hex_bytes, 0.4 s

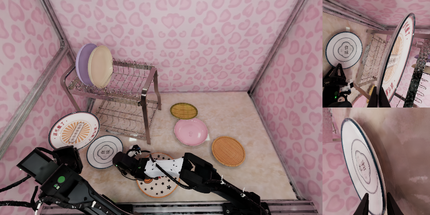R -252 866 354, -66 59 47, 47 81 -36, 24. L -336 589 279, -22 59 77, -16 -80 57, 5. Camera 895, -1 77 64, 100 1 0

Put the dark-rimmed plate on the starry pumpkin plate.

7FA80780D7F77FF7FFFFF800800800800800800FFF
